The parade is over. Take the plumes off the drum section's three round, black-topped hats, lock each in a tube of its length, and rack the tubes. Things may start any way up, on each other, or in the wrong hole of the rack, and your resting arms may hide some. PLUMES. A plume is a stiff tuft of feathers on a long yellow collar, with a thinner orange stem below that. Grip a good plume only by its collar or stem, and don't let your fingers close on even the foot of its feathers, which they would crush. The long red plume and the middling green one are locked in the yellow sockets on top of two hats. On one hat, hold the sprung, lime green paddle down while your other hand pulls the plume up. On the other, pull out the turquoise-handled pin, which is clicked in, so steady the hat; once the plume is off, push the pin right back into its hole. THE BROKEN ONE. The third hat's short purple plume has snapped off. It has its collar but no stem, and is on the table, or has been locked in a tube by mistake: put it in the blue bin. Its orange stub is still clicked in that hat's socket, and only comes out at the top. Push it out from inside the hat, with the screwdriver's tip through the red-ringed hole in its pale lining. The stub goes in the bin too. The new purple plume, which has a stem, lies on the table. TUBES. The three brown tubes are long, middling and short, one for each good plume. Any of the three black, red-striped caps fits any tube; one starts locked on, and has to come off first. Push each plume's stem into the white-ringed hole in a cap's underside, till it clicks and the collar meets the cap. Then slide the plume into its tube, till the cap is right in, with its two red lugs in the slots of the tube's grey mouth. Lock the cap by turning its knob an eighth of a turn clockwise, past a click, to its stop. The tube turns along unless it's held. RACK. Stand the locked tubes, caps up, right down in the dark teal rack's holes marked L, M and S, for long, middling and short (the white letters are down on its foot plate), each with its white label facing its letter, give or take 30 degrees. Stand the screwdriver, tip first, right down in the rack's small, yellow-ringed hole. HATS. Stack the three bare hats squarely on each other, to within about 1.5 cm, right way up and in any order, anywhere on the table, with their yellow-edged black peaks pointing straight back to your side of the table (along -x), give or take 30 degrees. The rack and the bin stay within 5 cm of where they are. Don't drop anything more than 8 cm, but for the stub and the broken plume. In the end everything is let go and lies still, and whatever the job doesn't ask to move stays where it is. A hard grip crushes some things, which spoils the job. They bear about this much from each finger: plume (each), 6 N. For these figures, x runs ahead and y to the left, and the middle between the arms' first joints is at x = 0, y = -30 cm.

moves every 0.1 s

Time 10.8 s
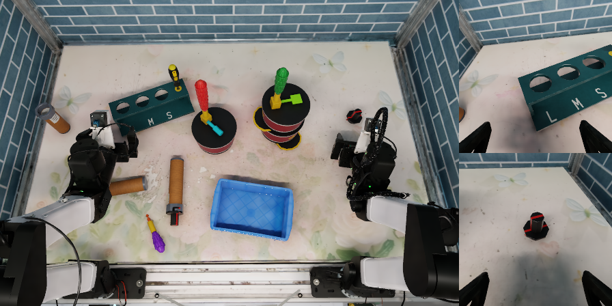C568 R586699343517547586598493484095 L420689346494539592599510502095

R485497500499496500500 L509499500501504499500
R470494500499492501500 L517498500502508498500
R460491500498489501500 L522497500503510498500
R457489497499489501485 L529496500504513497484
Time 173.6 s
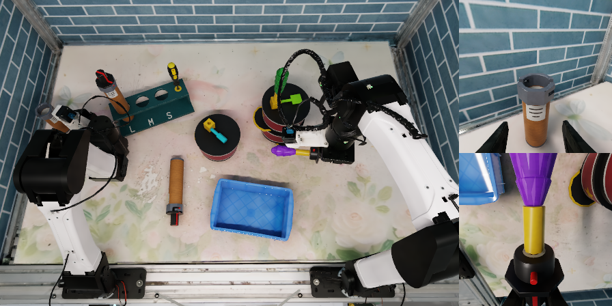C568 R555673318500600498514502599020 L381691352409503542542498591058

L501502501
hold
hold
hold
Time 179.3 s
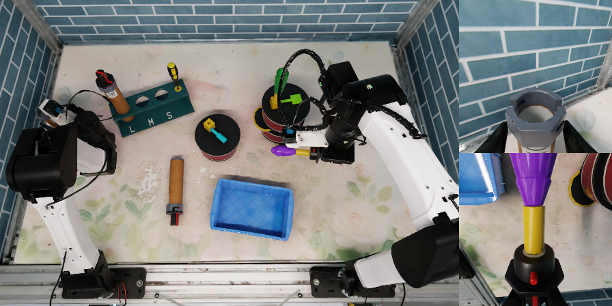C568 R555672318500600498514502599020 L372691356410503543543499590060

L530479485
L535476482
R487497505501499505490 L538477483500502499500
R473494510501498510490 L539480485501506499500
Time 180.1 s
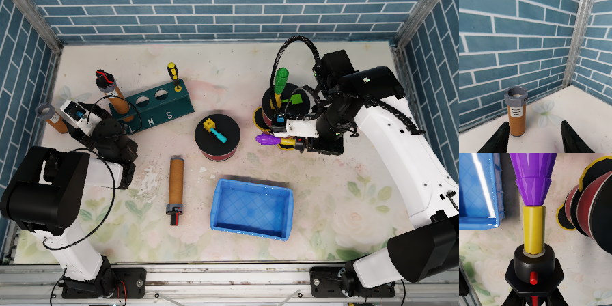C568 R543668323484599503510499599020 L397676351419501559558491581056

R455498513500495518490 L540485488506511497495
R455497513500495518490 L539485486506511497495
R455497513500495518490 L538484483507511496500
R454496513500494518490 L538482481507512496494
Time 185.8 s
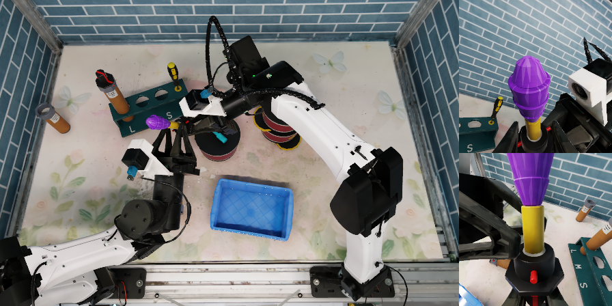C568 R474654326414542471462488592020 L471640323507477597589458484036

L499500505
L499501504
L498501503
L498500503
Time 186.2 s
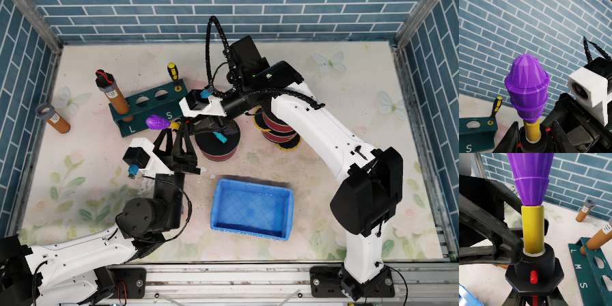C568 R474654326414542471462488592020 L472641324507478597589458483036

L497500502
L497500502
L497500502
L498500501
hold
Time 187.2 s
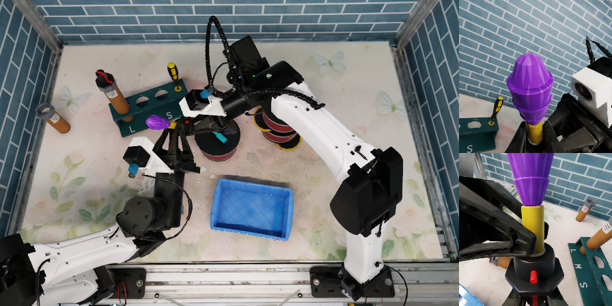C568 R474654326414542471463488592020 L471641324507477597589458484020

L499498500
hold
hold
L499500499500499501492
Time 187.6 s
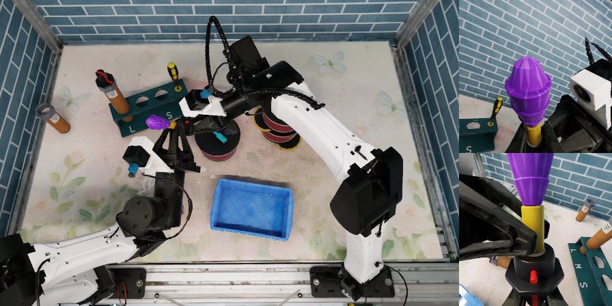C568 R474654326414542471463488592020 L471641324506477597589458484018

L499501499500499501492
hold
hold
hold
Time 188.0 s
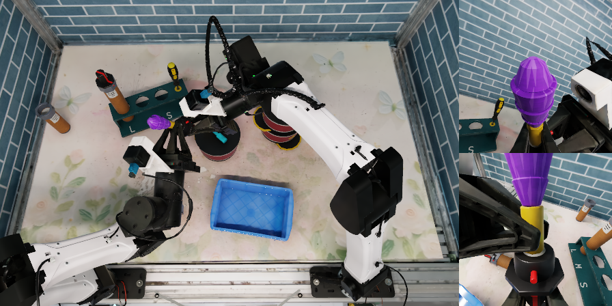C568 R474654326414542471463488592020 L471641324506477597590459485014

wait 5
L500502501
L501504501
L502505501
L503506502
L502507502
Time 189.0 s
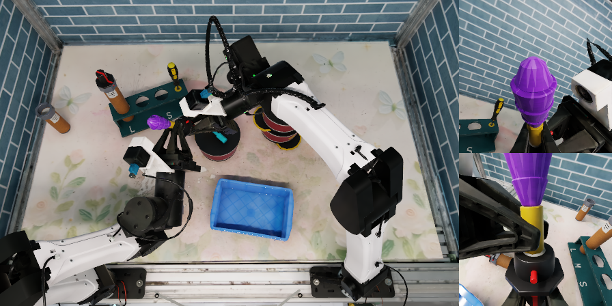C568 R474654326414543471463488592020 L471641325505476597589458485014

L503507502
L504507501
L503507501
L503506501
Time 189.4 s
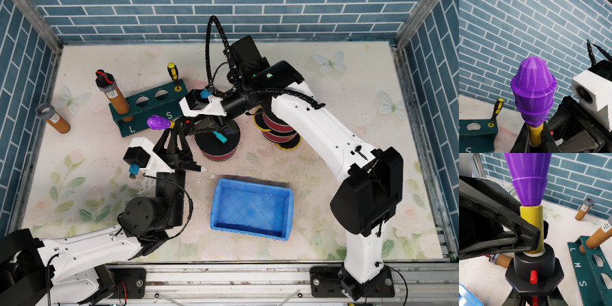C568 R474654326414543471463488592020 L471641325504476597589457485014

L503507502
L503507501
L503507501
L503506501
L502506501
L502506501
L503506501
L503506501
L502506501
L502505501
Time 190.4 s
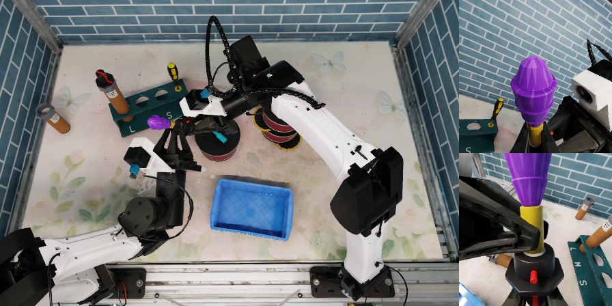C568 R474654326415543471463488592020 L471641325504476597589457485014

R499499499 L502505501
R499498499 L502505501
R499498499 L502504500
R499498499 L502503500
R499498499 L502503500
R499498499 L501503501
R499498499 L501503500
R499498499 L502503500
R499498499 L502502500499501500524
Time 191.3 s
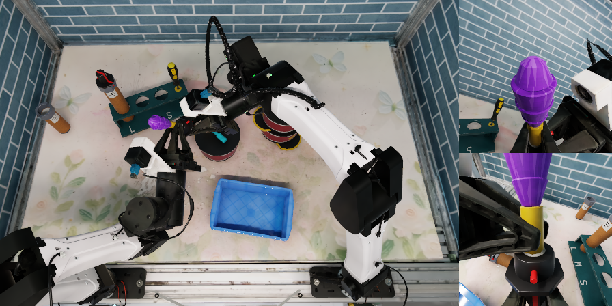C568 R474654327415544471463488592020 L471642325505476597589458485019

R499498499 L501502500499501500524
R499497499 L500500500500501499514
R499498499 L498497500
R499498499 L498495495
R499498499 L498494490
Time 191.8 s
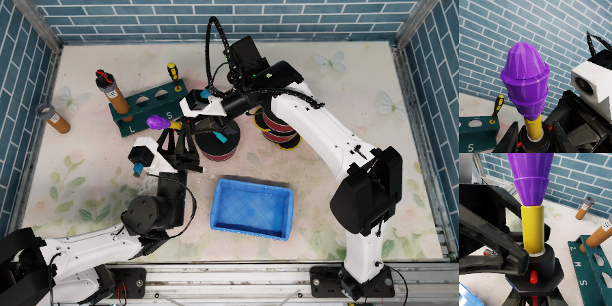C568 R474655327415543471463488592020 L472643325506478597590460485037

R499498499 L497491481
R499498500 L497488474501499497500
R501501503 L494478464503498495500
R503503507501503498490 L494474458504498495500
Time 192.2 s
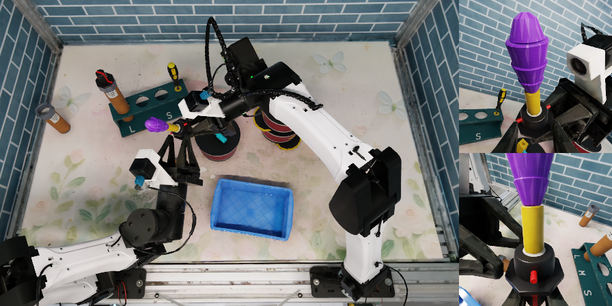C568 R473653324414539467460488591020 L474645317510481598592464484037

R504505509502504497490 L483482463500493498500
R504505507501504496490 L462492475496484499500
R504506504500503496490 L450503493494477498500
R504505503500502496490 L449511506494475499500
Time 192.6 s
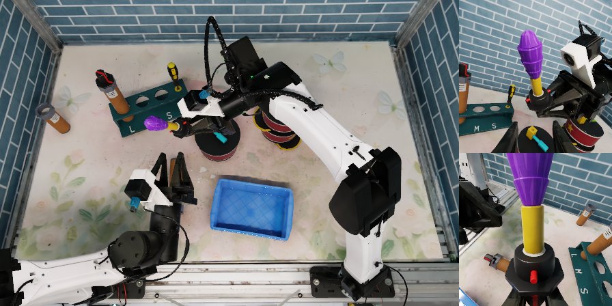C568 R472653325414540469461487591020 L469647310503485599595470492037

R503504502500502497490 L459510510495478498500
R503503501 L459511514496478497508
R502501500 L459511516497478495508
L462509515498480494505
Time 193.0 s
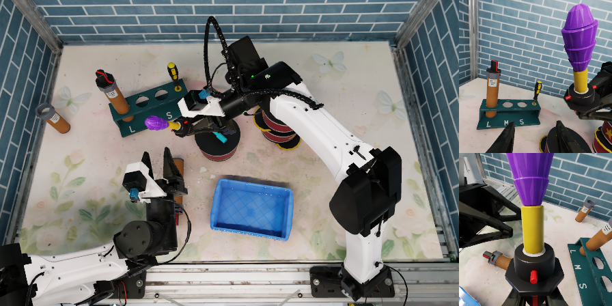C568 R473654326414542471462487592020 L459654315484492598596477513045

R501500498 L462509515499480493506
R500499498 L462508515501480492505
L464508515501481493500
L462507514502481492505
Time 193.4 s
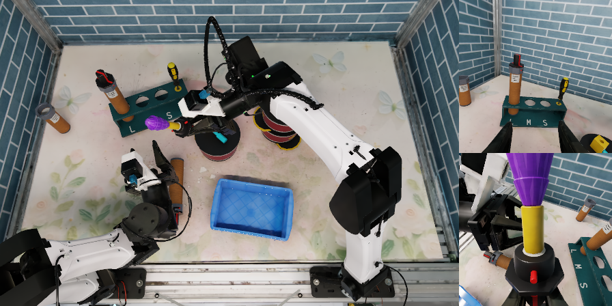C568 R473654326414543471462488592020 L449662321468496595594484531050

L460503514504480491505
L461503514504480491500
L461502514505481492505
L461499514506481491505
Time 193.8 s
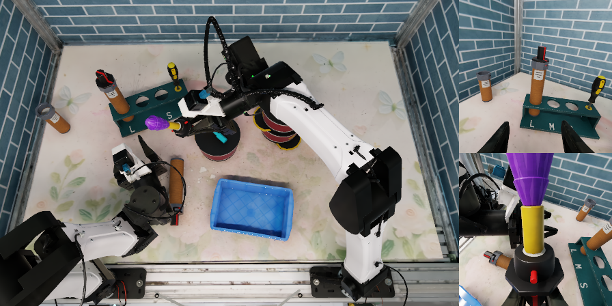C568 R473654326414543471462488592020 L437669326451499587587489548057

L461497515507481491500
L461496515508481492500
L461497515508482493500
L460497515508482494500
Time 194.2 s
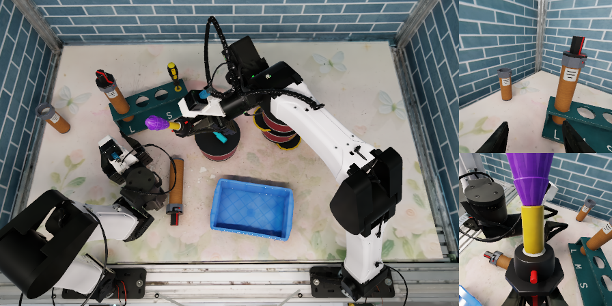C568 R473654326414543471463488592020 L424675331436502576576493564058

L474489511510488493500
L475489512511489493500
L471491513510488494500
L463496516508485495500
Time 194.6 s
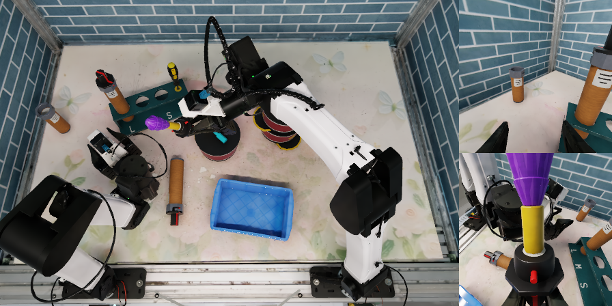C568 R473654326414543471463488592020 L414679334427503568568495573058

L473492512509489495500
L476494513509490496500
L473497514508489497500
L466501518507487498500
